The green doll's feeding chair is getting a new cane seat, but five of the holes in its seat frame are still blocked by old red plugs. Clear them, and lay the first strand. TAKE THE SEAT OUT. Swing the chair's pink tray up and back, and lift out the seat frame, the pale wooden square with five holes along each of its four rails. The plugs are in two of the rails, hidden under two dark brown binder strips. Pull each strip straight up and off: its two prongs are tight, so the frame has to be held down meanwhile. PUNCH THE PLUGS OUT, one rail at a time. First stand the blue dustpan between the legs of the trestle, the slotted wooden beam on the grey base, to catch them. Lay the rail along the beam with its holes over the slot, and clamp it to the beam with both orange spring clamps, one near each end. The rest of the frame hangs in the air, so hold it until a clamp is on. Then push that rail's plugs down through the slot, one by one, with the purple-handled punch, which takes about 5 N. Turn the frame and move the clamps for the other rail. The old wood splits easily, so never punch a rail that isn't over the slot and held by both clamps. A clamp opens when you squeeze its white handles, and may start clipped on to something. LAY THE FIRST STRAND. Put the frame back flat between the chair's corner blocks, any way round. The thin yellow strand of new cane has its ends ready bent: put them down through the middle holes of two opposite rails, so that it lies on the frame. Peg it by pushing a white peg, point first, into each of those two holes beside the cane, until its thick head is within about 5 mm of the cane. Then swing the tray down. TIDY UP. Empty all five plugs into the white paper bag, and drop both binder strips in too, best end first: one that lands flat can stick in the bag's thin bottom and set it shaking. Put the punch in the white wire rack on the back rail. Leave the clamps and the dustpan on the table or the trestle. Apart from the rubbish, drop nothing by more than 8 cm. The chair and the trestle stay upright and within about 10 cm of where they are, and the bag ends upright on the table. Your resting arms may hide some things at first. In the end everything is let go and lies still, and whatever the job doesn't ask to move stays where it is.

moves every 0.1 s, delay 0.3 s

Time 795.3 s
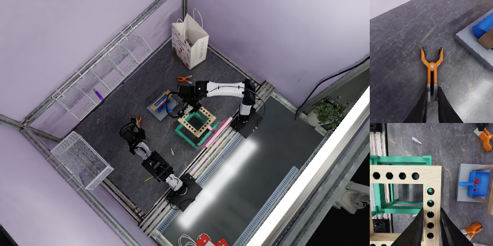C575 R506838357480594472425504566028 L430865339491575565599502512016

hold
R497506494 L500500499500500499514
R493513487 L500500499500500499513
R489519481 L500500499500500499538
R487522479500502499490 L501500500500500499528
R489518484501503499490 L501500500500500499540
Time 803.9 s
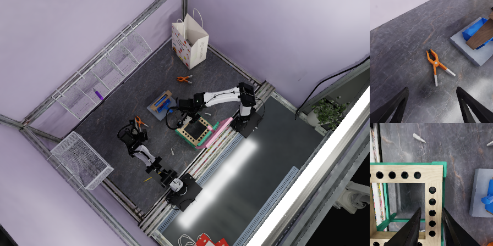C575 R506853347481595473426504567036 L430856334491575565599501512084

R498498499
R498498500
R498498500
R498498500
R498498500
R498498500
R498498500
R498498500
R498498500
R498499500
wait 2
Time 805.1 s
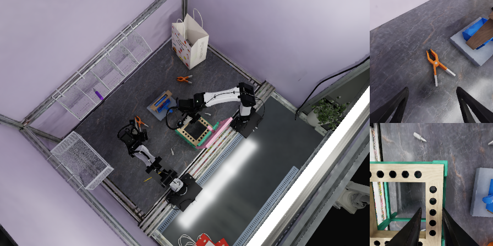C575 R506853346481595473426504567036 L430856334491575565599501512084

hold
R500500500500500501513
R500500500500500500513
R500500500500500500507
hold
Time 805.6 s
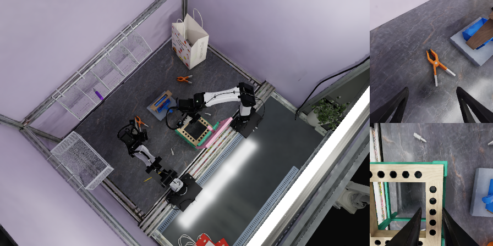C575 R506852346481595473426504567041 L430856334491575565599501512084

R501492502
R502483505
R503471506
R505464508
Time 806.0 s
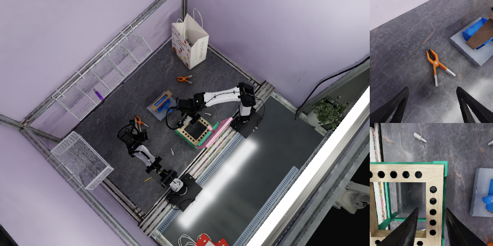C575 R506852346482595473426505567048 L430856334491575565599501512084

R502466511500511503500
R499471515500521505500
R491486517499533506500
R482497519500542508500
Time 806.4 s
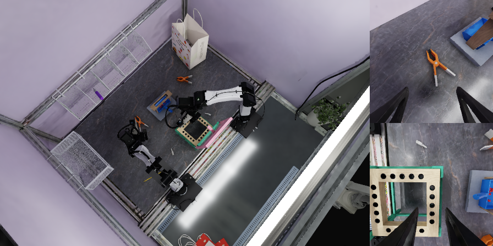C575 R505843347479594473426503568048 L430856334491575565599501512084

R476507521501548509495
R472510523501551511495
R468507523501552513495
R466504525501553516500
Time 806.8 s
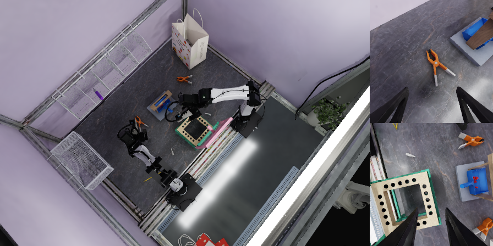C575 R504839350466592481453501588047 L430856334491575565599501512084

R465506526502554517500
R466514527502555516500
R467524528502555515500
R470529529502555514500
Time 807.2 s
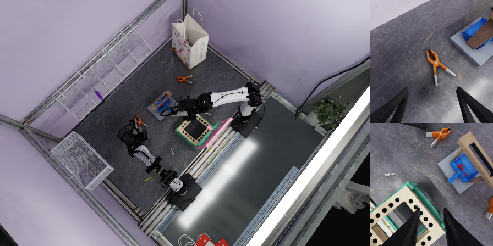C575 R497841353452588500497498600042 L430856334491575565599501512084

R474525528503550514500
R476517526503545514500
R479504522503535514500
R483498518504526512500
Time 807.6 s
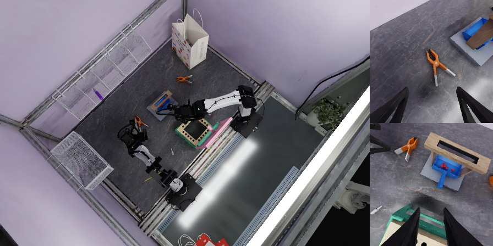C575 R491851356452584524544499590042 L430856334491575565599501512084

R490497515504517509500
R494499512505511505500
R496501510505507503500
R496502510506505502500
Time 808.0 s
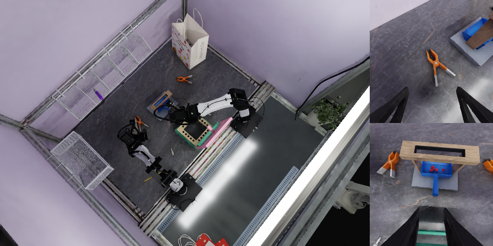C575 R486852359453580537566504575042 L430856334491575565599501512084

R497502509506504501500
R497502508506503501500
R497502507505502501500
R497499505503502502500
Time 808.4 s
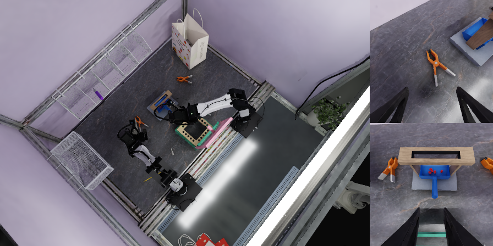C575 R486852360453579539568505573042 L430856334491575565599501512084

R498498503
R499499502
hold
hold
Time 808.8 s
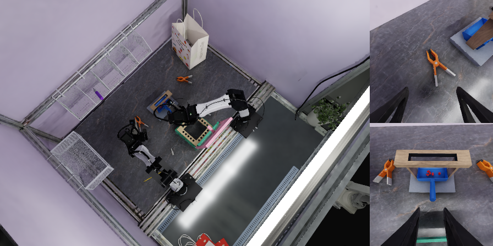C575 R485853362453577543570503571042 L430856334491575565599501512084

hold
R501502500
R501502500
R501502500
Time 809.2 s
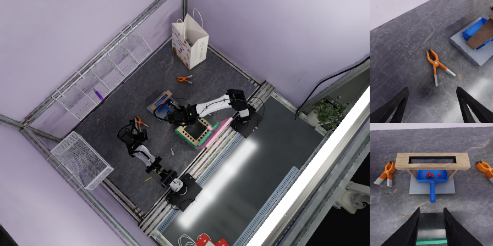C575 R485852362453577543570503571042 L430856334491575565599501512084

R501502500
hold
R501502500
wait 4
R501502499
hold
R497509505
R493517512
R489523515
R487525517
R486520513
R486516509501497500500
R487511507501497501500
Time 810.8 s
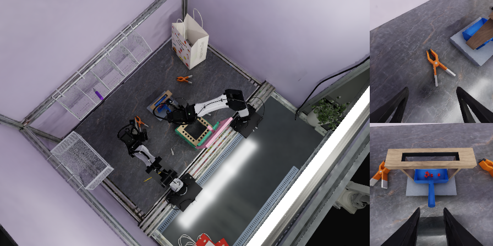C575 R483860366455578544572503570042 L430856334491575565599501512084

R489509506501497501500
R490506506
R491507506
R494505504501498500489
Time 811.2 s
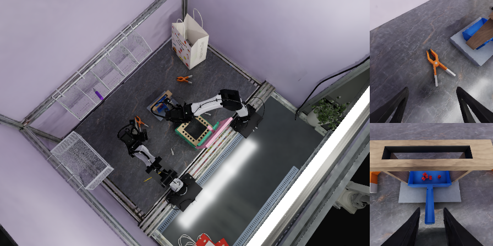C575 R480864368454578543571502570042 L430856334491575565599501512084

R496503502501498499489
R497500501501498500494
R497499500
R497499500
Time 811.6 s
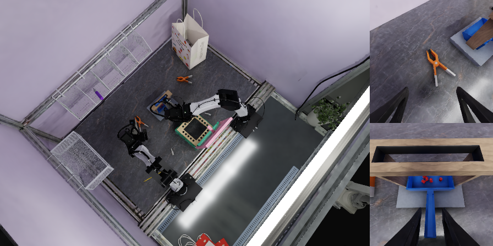C575 R479866370454577543571503571032 L430856334491575565599501512084

R498500501
R499500500500499499489
R499500501500499499489
R499500501500500500494
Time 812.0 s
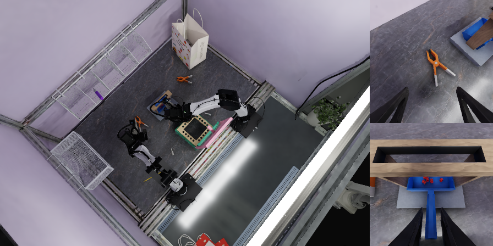C575 R478866370453577543570503571031 L430856334491575565599501512084

hold
hold
hold
R499498500500500500480
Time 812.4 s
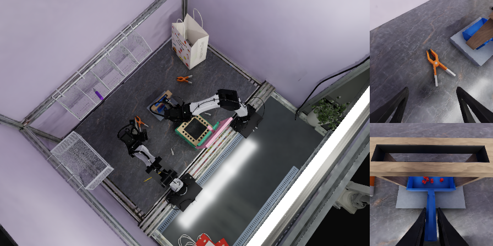C575 R478866370453577543569502572021 L430856334491575565599501512084

R499498500500500500480
R499498500500500500487
R499498500500500500487
R499498500500500500487
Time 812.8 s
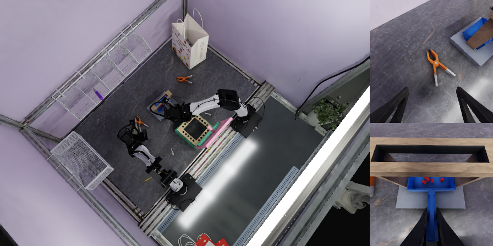C575 R478866370453577543569502572015 L430856334491575565599501512084

R503493494
R508489489
R513483484
R519478482
R523472479
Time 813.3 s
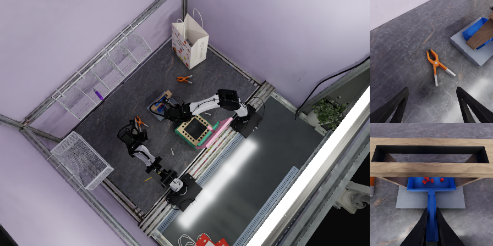C575 R479866370454578543570502572015 L430856334491575565599501512084

R524469481
R525468480500502504490
R527469478500502504490
R528465478500502503490
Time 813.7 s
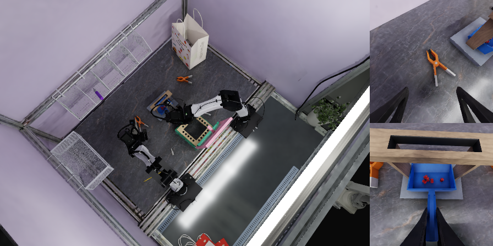C575 R483862364455579542569500573015 L430856334491575565599501512084

R527461480500502503490
R529453496503503503490
R532445512505505504490
R534447528507506504490
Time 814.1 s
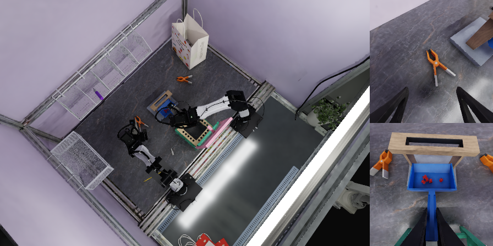C575 R491854356455580541568500574015 L430856334491575565599501512084

R534453534509506504490
R534464537510506502490
R537470544512506499490
R538469549513505498490
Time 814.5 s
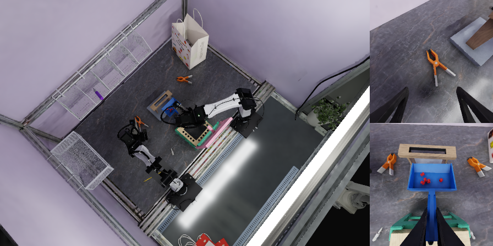C575 R499840360453577544570501572015 L430856334491575565599501512084

R537463555513505500490
R535458557514504501490
R533457557514504501490
R531459555514503500490
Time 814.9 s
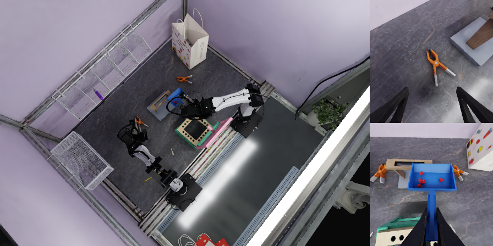C575 R508831374457573553574495567015 L430856334491575565599501512084

R531461553514503499490
R530460552514502499490
R529458551514502500490
R527455551514502502490
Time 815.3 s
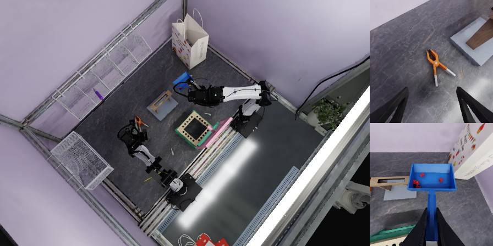C575 R516821390459568561577490563015 L430856334491575565599501512084

R524452550513501503490
R521448549513500505490
R519446547513499506490
R518446546513499506490
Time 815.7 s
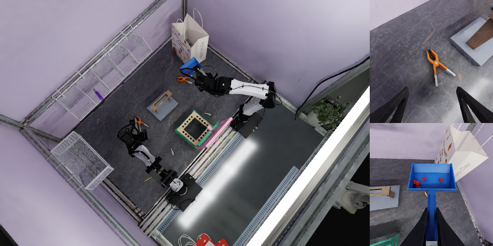C575 R527812408466563570580480557015 L430856334491575565599501512084

R516446545513498506490
R515445546514498507490
R508450543513498506490
R501457540512497504490
